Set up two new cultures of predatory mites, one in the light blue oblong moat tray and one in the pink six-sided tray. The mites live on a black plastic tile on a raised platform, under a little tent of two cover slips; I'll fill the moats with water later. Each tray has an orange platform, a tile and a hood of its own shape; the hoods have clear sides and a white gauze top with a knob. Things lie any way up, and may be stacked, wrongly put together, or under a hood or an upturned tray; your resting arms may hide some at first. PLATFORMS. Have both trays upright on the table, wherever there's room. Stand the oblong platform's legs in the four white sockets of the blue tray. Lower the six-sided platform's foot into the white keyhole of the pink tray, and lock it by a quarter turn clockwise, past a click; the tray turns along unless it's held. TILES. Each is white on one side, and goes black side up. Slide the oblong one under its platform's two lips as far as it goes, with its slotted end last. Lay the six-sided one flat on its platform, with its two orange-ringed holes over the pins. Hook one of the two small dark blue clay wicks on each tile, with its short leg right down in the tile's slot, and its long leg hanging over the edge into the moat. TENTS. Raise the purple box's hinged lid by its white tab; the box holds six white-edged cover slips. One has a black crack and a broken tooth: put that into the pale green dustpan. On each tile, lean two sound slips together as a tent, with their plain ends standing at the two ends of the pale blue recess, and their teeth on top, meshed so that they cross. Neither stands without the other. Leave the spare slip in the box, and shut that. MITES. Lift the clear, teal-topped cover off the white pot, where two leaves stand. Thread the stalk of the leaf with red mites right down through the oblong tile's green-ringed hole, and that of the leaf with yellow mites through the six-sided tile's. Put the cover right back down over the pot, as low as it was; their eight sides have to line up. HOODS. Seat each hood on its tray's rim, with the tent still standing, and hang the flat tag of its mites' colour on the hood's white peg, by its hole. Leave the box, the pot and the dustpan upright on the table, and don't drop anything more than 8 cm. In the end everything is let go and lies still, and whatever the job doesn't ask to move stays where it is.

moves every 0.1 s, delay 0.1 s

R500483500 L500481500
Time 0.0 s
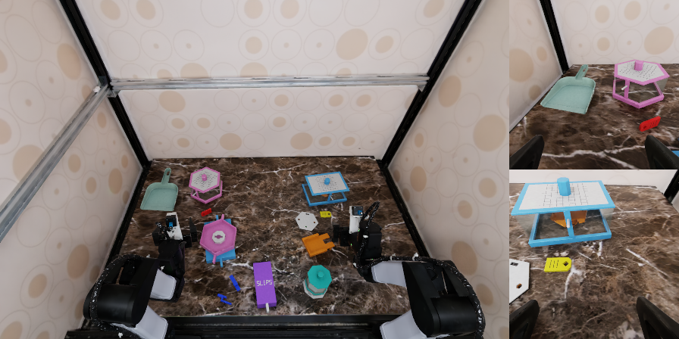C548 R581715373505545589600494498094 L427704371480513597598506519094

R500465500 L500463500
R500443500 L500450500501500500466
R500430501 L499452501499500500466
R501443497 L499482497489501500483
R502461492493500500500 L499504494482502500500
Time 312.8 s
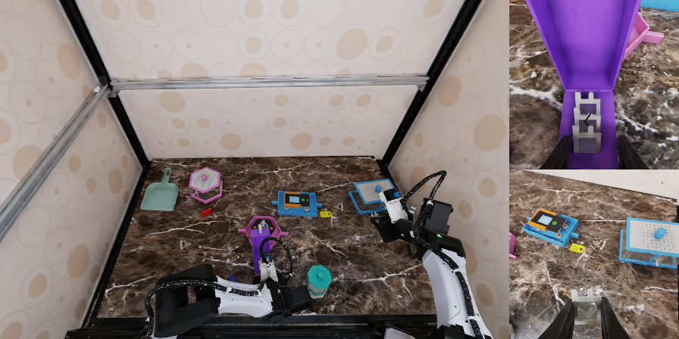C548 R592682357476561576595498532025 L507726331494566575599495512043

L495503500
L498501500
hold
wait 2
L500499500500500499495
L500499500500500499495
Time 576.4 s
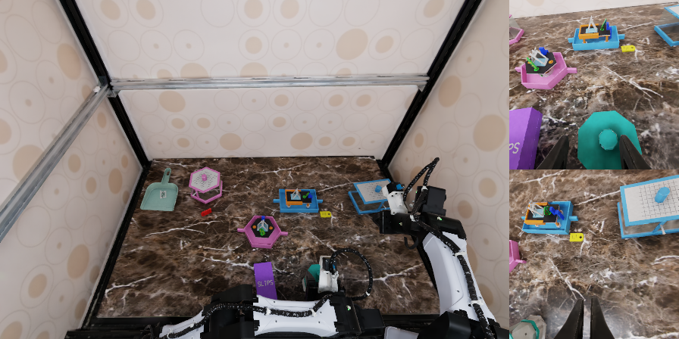C548 R592681357481575563598515511008 L543702325500549587600504497046

L513469531503520488500
L516479531502524490500
L513486524501523493500
L515479531502524490500
L517474534503526488500
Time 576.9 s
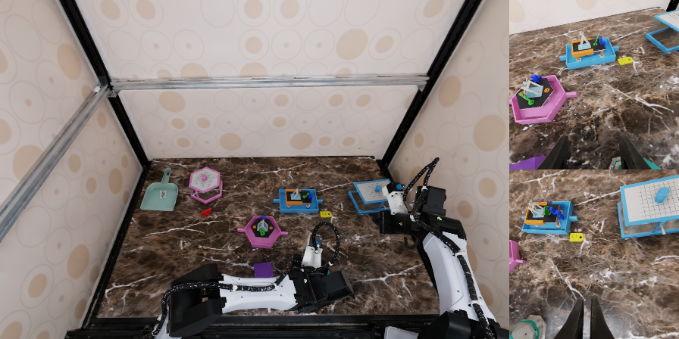C548 R592681357481575563598515511008 L538699342517548586597504478046

L516475526503525488500
L516472529504526488500
L518471529505529488500
L518472522505527488500
L516471525506528488500
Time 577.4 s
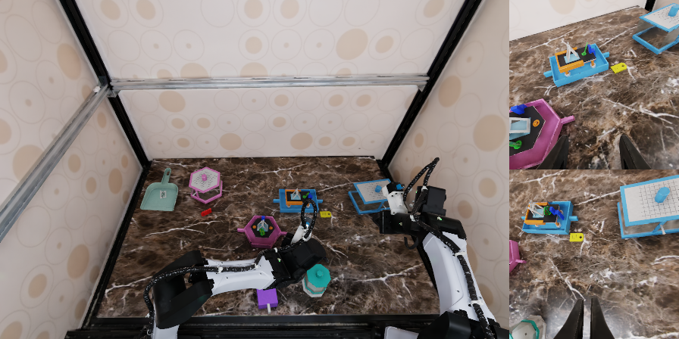C548 R592681357481575563598515511008 L536702358535550579591503458046

L516469527507530487500
L517468520507528487500
L515468524508528487500
L516470524509531488500
L518473518509528488500
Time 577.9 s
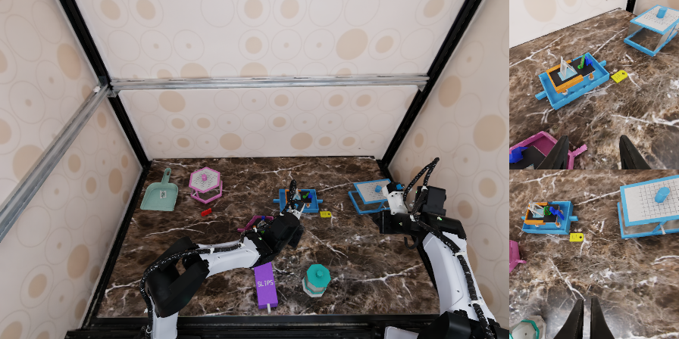C548 R592681357481575563598515511008 L534701370552550570580499441046

L516478523509529489500
L517479526509531490500
L520474521509529489500
L517472524511530489500
L516473524511531489500
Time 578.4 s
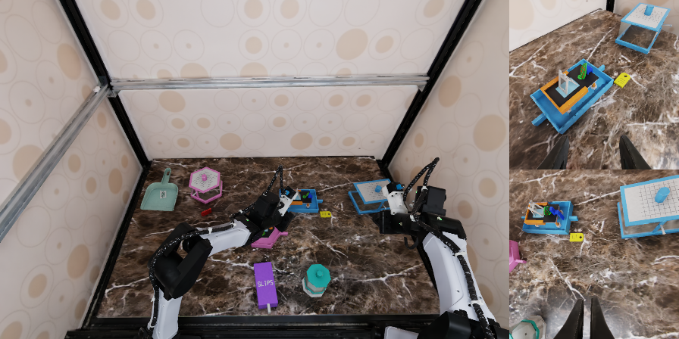C548 R592681357481575563598515511008 L532705384567549556565496424046

L517474519511529489500
L512480521510529491500
L510485520509531492500
L512483517509529492500
L508489517508529492500
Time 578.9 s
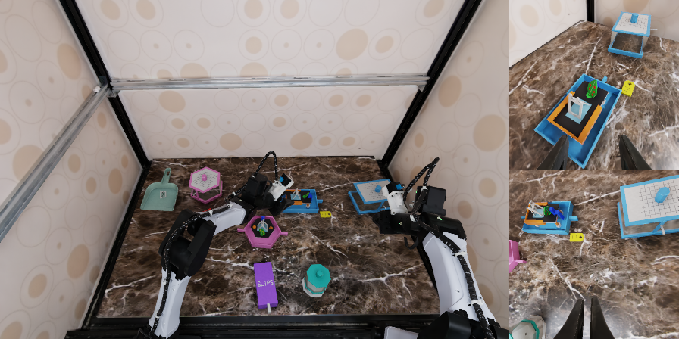C548 R592681357481575563598515511008 L533706399581543539545497411046

L507493513507529493500
L509491510508527493500
L506494506507524493500
L506493501506522494500
L509489497505519493500
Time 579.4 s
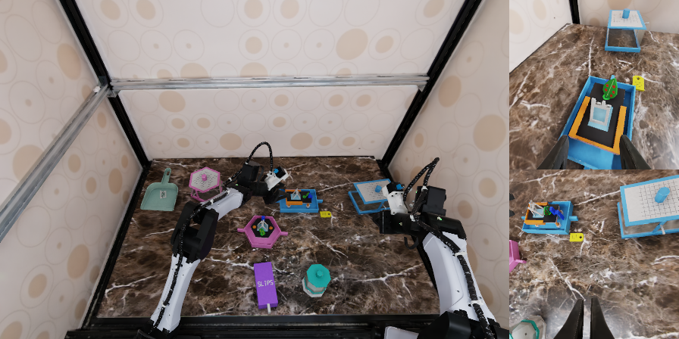C548 R592681357481575563598515511008 L532711411589541521524498403046

L511490494505516493500
L513491492504514493500
L514490493505512493500
L514489493505510493500
L515487492505509493500
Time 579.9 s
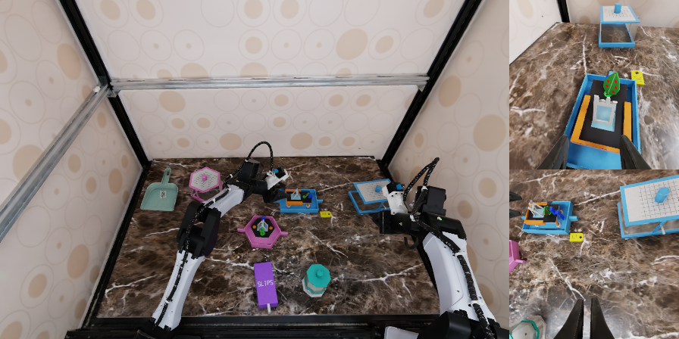C548 R592681357481575563598515511008 L533714412590541515517498402046

L517485493505509493500
L517485494506509493500
L518485493506509493500
L517485491505509493500
L516483491505509493500
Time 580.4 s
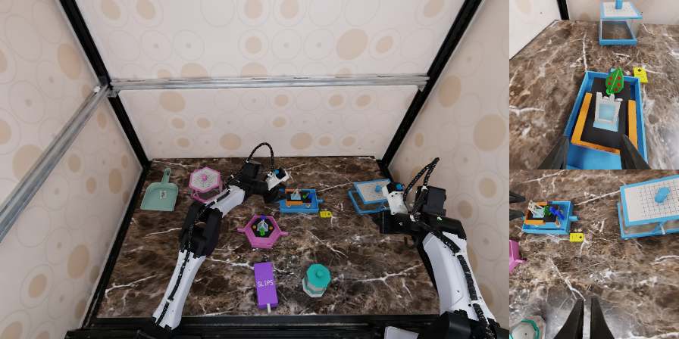C548 R592681357481575563598515511008 L534717413590541515517498401046

L514481491505508493500
L513479491505508493500
L513479491505508493500
L513479491505508493500
L512480492505507493500
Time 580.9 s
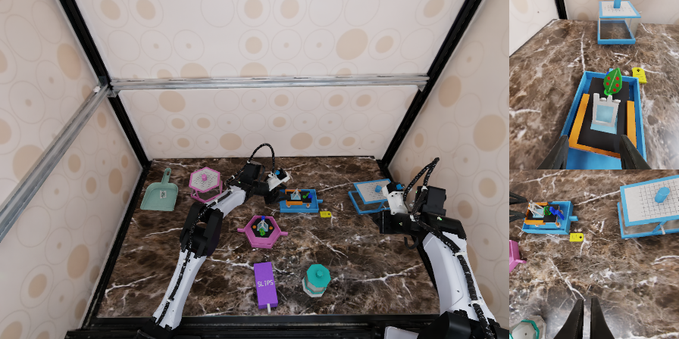C548 R592681357481575563598515511008 L535717412591540513516497401046

L510482495505506494500
L506485497504504495500
L502489500503502497500
L499493501
L499496501
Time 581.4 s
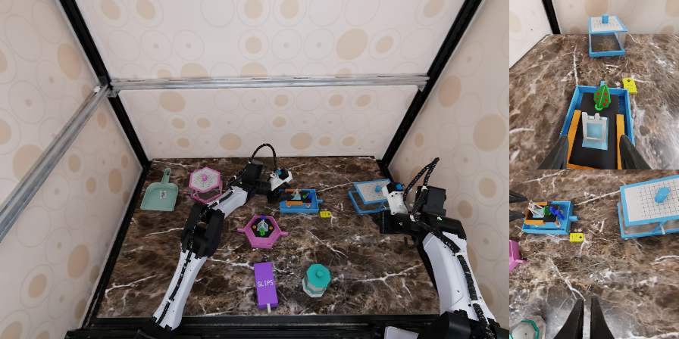C548 R592681357481575563598515511008 L538713410594534509509500400046

L498497501
L498498501
L498498501
L498498501
L498498501
L499498500
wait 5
L502502501500499501493
L506505502500499502493
L505506502
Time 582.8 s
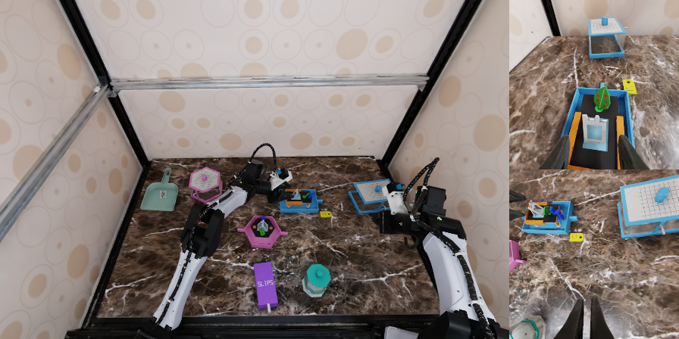C548 R592681357481575563598515511008 L538713410594534509510501400042

L507507502
L509510501
L510512501499500502500
L511516501499500503500
L511521502498500503500
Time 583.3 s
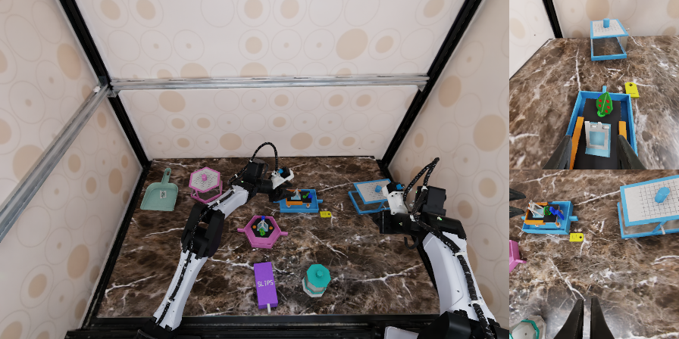C548 R592681357481575563598515511008 L540710411593534511510503401040

L510527502497500504500
L507532501496500504500
L504536499495500504500
L502534499495500504500
L502532499495500503500
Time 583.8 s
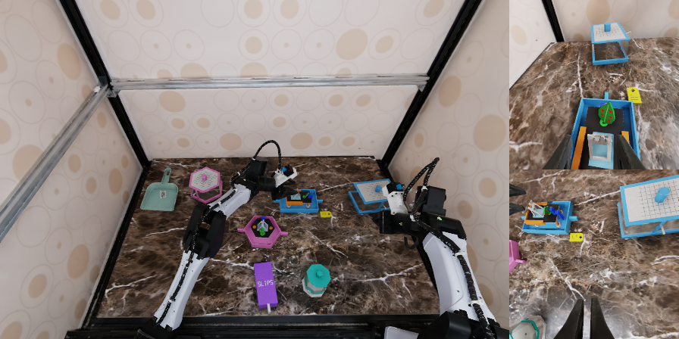C548 R592681357481575563598515511008 L542708412593534512510505401040

L502532499495500503500
L503531499495500503500
L502528499496500503500
L502518499497500502500
L501505499
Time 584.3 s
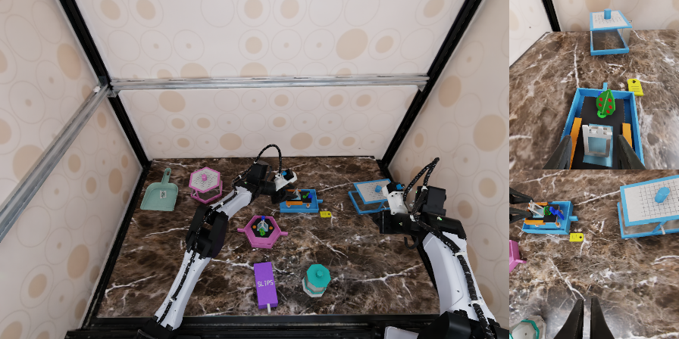C548 R592681357481575563598515511008 L542716411592538510510501401040

L501495501
L501493502
L500494502
L500497500
hold
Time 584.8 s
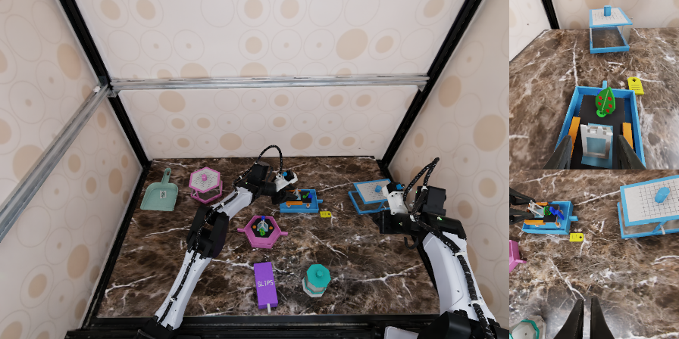C548 R592681357481575563598515511008 L543717411592538510510501401040

hold
L500501499
L501502499
L501502499
L501502499
L501502498
L501502499
L501502499
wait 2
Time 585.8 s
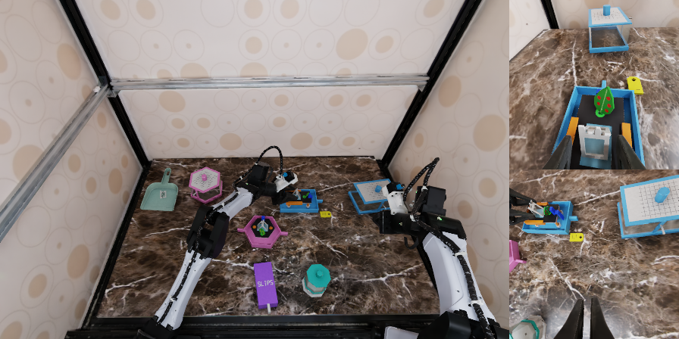C548 R592681357481575563598515511008 L543717411592538510510502401040

hold
hold
L499501500500500500495
L499501500500500500495
L499500500500500500494
L500499500500500500494
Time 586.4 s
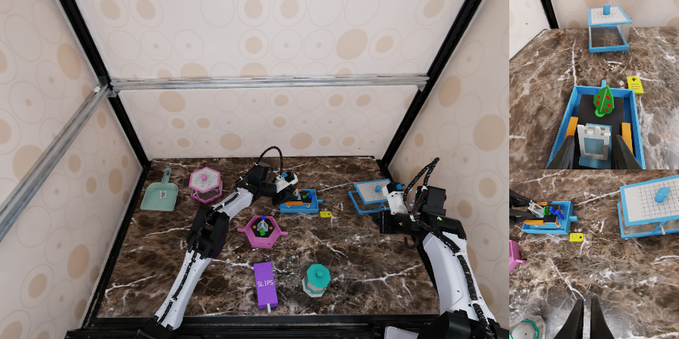C548 R592681357481575563598515511008 L543718411592538510510502401035

L500498500500500500494
L500498500500500500494
L500498500500500500494
L500499500500500500494
L500499500500500500494
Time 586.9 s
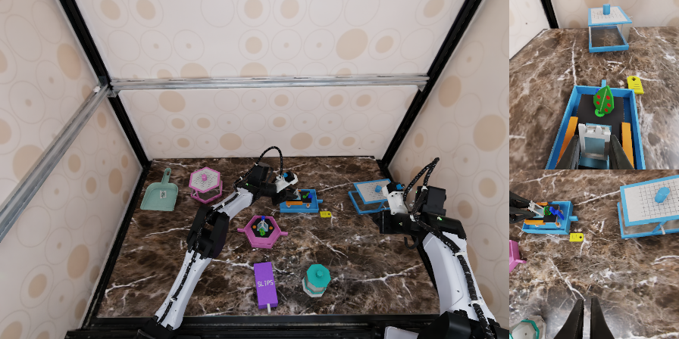C548 R592681357481575563598515511008 L543718411592538510510502401025

L500498500500500500495
L500499500500500500495
L500499500500500500507
hold
hold
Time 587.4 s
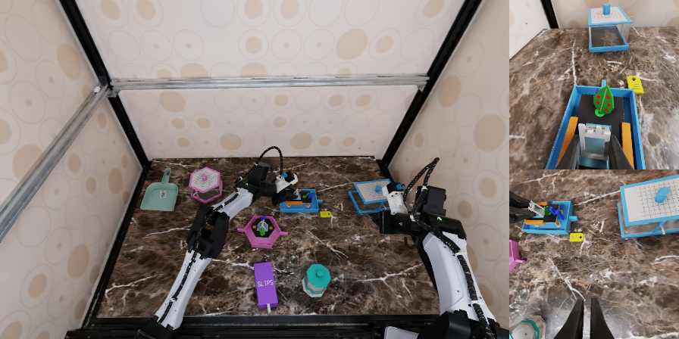C548 R592681357481575563598515511008 L543718411592538510510502401024

hold
L499499500
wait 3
L499499500500500501500
L498499500
L498499500
L498499500500500502500
L498499501
L498500501
L498500501
L499499501500499501500
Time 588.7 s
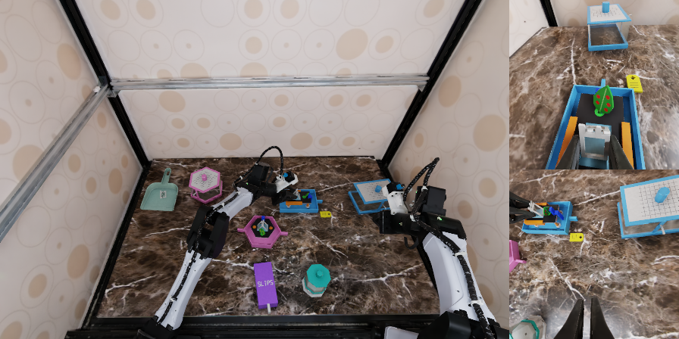C548 R592681357481575563598515511008 L543718411592539509510501400025

L499500501
L499500501500499502500
L498499501
L498500501
hold
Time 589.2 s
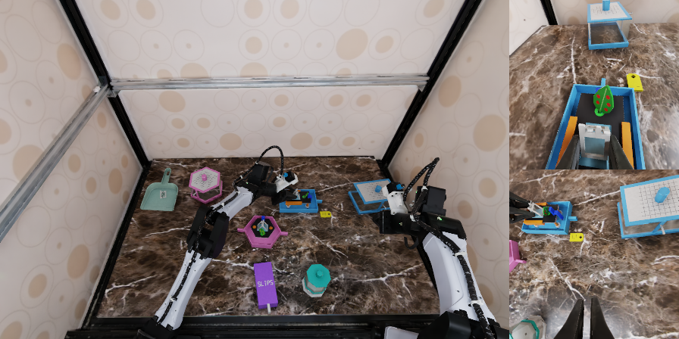C548 R592681357481575563598515511008 L542718411591540510510501401025

hold
L499500500500500501500
hold
hold
L499500500500500501500
